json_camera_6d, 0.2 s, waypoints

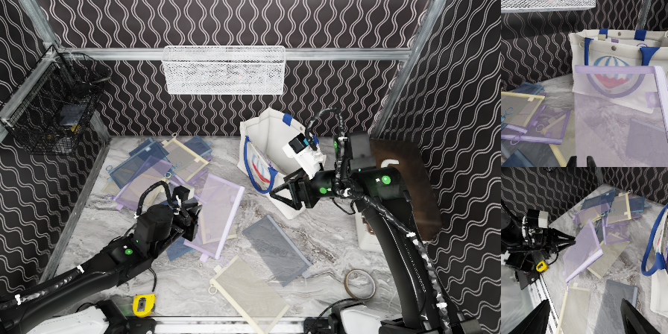R 75 46 662, -78 9 62, 54 -39 74, 70. L -152 116 802, 43 -38 82, 88 39 -28, 11. Camera 885, 0 -63 -78
{"right": {"position": [0.075, 0.046, 0.662], "rotation": [-0.313, -0.915, -0.254, 0.544, -0.392, 0.742], "gripper": 0.070}, "left": {"position": [-0.152, 0.116, 0.802], "rotation": [0.216, -0.841, -0.497, 0.878, 0.389, -0.277], "gripper": 0.011}}

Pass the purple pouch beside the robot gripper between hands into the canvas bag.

{"right": {"position": [0.073, 0.066, 0.642], "rotation": [-0.295, -0.934, -0.201, 0.491, -0.329, 0.807], "gripper": 0.071}, "left": {"position": [-0.124, 0.109, 0.768], "rotation": [0.195, -0.733, -0.652, 0.855, 0.453, -0.254], "gripper": 0.000}}
